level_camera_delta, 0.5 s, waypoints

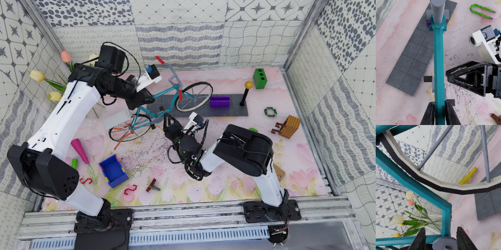R -80 707 457, -42 -5 91, 27 94 18, 32. L -136 593 462, 55 78 30, 43 4 -90, 10. Camera 858, -1 86 51, 100 1 0

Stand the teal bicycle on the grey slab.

R486508524498499497499 L500500500500500500490
